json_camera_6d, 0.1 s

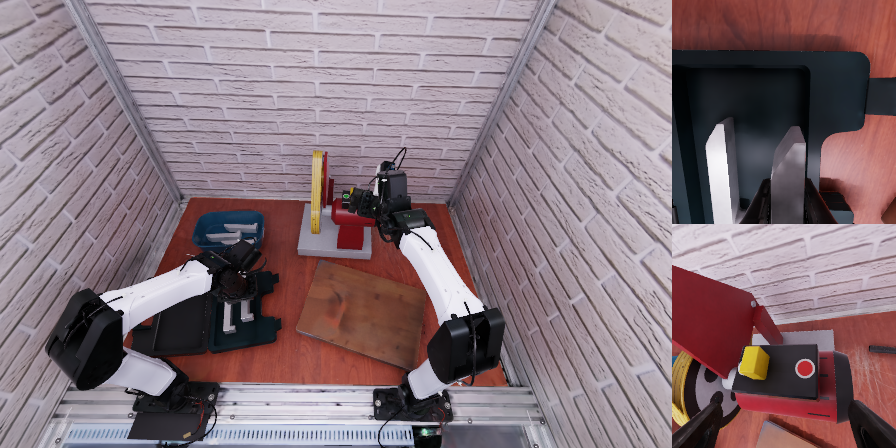R 91 -67 818, -23 -28 93, 95 16 28, 87. L -273 212 866, -4 44 90, 98 -16 12, 19. Camera 887, 3 -65 -76
{"right": {"position": [0.091, -0.067, 0.818], "rotation": [0.225, -0.948, -0.226, 0.947, 0.159, 0.280], "gripper": 0.087}, "left": {"position": [-0.273, 0.212, 0.866], "rotation": [-0.193, -0.885, 0.423, 0.981, -0.158, 0.117], "gripper": 0.019}}

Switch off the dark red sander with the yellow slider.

{"right": {"position": [0.091, -0.067, 0.818], "rotation": [0.225, -0.948, -0.226, 0.947, 0.158, 0.280], "gripper": 0.087}, "left": {"position": [-0.282, 0.222, 0.861], "rotation": [-0.186, -0.870, 0.456, 0.980, -0.129, 0.152], "gripper": 0.000}}
